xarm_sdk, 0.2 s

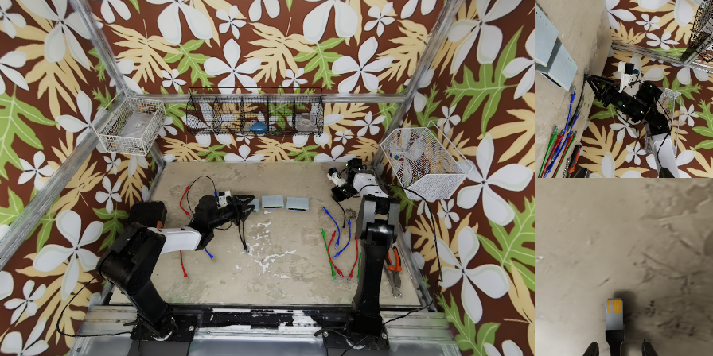R 533 -334 28, 32 16 -93, 47 -88 0, 30. L 391 42 172, 60 -78 -17, 27 0 96, 41. Camera -97 -48 886, 65 4 -76, 4 -100 -2
right.set_servo_cartesian([532.9, -333.6, 27.8, 179.7, -20.9, 28.1])
right.set_gripper_position(262)
left.set_servo_cartesian([391.5, 42.2, 172.4, 100.1, 11.9, 39.9])
left.set_gripper_position(362)

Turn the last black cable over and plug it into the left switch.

right.set_servo_cartesian([543.0, -327.1, 16.5, 179.9, -22.0, 29.5])
right.set_gripper_position(264)
left.set_servo_cartesian([391.2, 42.0, 172.2, 100.1, 11.9, 39.8])
left.set_gripper_position(366)
